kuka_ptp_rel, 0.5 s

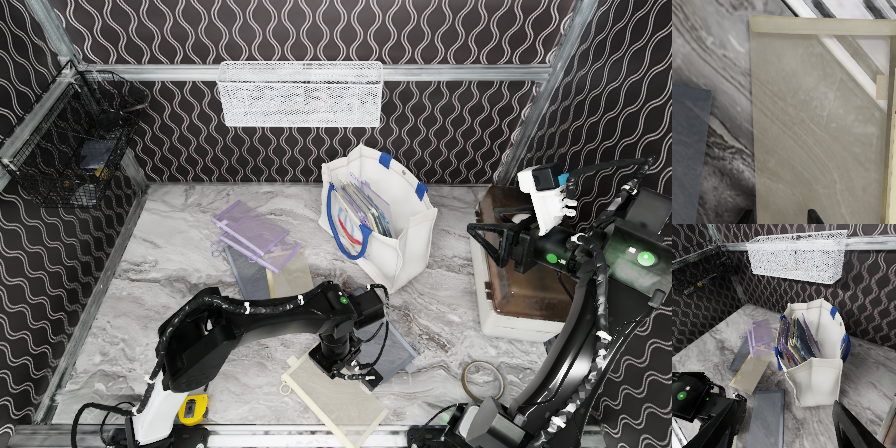R joints -36 72 102 -87 -66 -44, 252 -301 420, 72 60 -34, 58 -79 -18, 69. L joints -64 122 91 -60 9 71, 154 -60 24, -15 -4 -99, -71 70 8, 40. Camera -129 -55 885, 63 0 -78, 0 -100 0

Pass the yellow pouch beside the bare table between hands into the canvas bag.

R: GRIP(70.4)
L: PTP_REL {A1 -0.02, A2 1.40, A3 -2.18, A4 3.40, A5 0.09, A6 0.07}
